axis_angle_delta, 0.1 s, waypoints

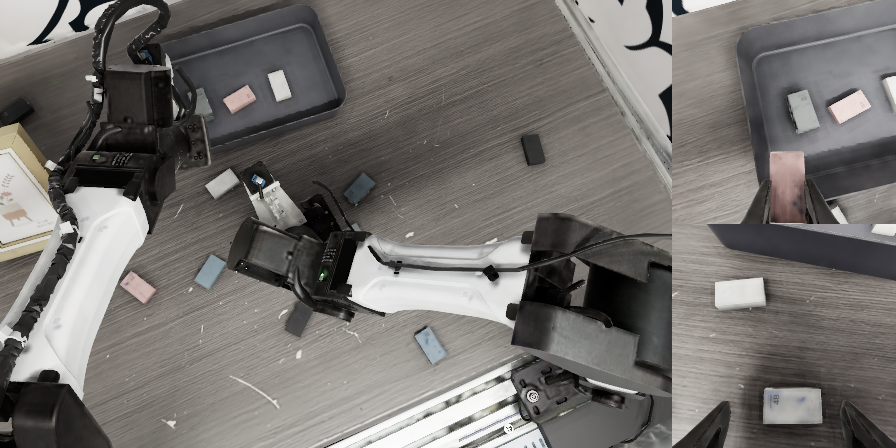R 343 -5 29, 61 8 -79, 14 -99 1, 76. L 504 73 81, 55 -15 -82, -29 -96 -2, 21. Camera 147 -5 760, 22 -10 -97, -40 -92 0

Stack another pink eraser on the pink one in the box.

right position: 0.3 -0.1 -1.2; rotation: 0.17 -0.95 0.28 1.7; gripper: 7.6
left position: 1.4 -2.9 1.0; rotation: -0.19 -0.18 -0.96 12.0; gripper: 1.1
